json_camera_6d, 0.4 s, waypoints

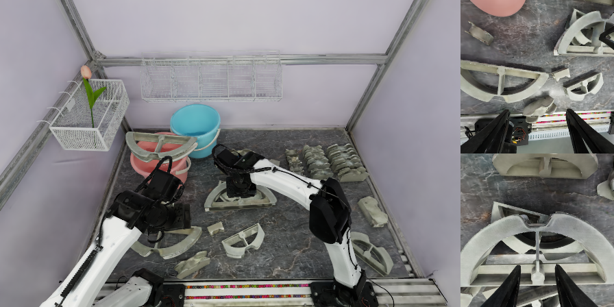R 36 146 879, -2 42 91, 100 -5 4, 48. L -165 206 710, 13 38 92, 98 -17 -7, 78. Camera 864, 0 -64 -77
{"right": {"position": [0.036, 0.146, 0.879], "rotation": [-0.058, -0.907, 0.418, 0.998, -0.046, 0.039], "gripper": 0.048}, "left": {"position": [-0.165, 0.206, 0.710], "rotation": [-0.131, -0.911, 0.392, 0.983, -0.171, -0.070], "gripper": 0.078}}

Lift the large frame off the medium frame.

{"right": {"position": [0.033, 0.154, 0.905], "rotation": [-0.050, -0.911, 0.409, 0.998, -0.035, 0.044], "gripper": 0.049}, "left": {"position": [-0.165, 0.206, 0.710], "rotation": [-0.131, -0.910, 0.392, 0.983, -0.171, -0.069], "gripper": 0.079}}
